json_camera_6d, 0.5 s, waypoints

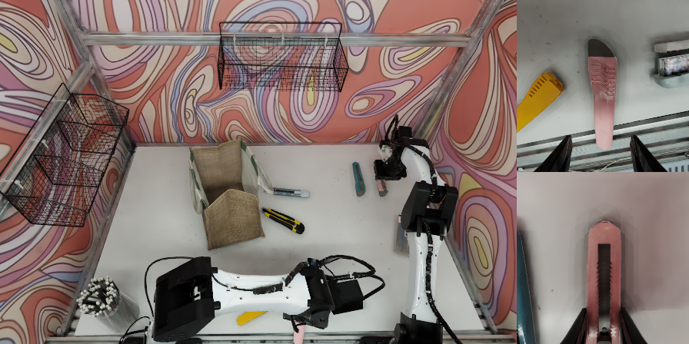R 460 21 1109, 0 39 92, 100 2 -1, 31. L 114 356 759, 3 49 87, 97 19 -13, 54. Camera 888, 0 -63 -77
{"right": {"position": [0.460, 0.021, 1.109], "rotation": [0.020, -0.919, 0.393, 1.000, 0.018, -0.009], "gripper": 0.031}, "left": {"position": [0.114, 0.356, 0.759], "rotation": [0.230, -0.849, 0.475, 0.973, 0.188, -0.135], "gripper": 0.054}}

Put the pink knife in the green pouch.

{"right": {"position": [0.461, -0.006, 1.073], "rotation": [0.016, -0.940, 0.340, 1.000, 0.011, -0.018], "gripper": 0.051}, "left": {"position": [0.118, 0.384, 0.798], "rotation": [0.232, -0.848, 0.477, 0.972, 0.189, -0.136], "gripper": 0.054}}
